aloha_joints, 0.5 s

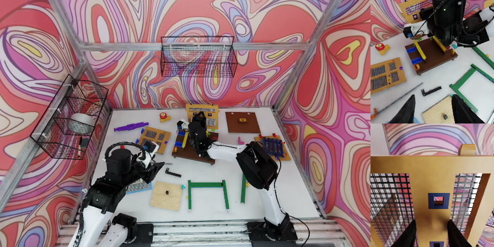R joints 43 125 82 33 55 -90, 505 -31 198, 97 -24 -9, 12 11 99, 40. L joints -18 39 46 -40 20 12, 216 172 263, 66 -56 -50, -65 -76 1, 45. Camera -119 63 905, 63 -1 -77, -2 -100 -1
[-0.309, 0.672, 0.800, -0.694, 0.354, 0.217, 0.49, 0.751, 2.179, 1.427, 0.575, 0.967, -1.570, 0.43]

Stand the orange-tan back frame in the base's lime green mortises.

[-0.309, 0.672, 0.800, -0.694, 0.354, 0.217, 0.49, 0.761, 2.236, 1.455, 0.749, 0.976, -1.553, 0.00]
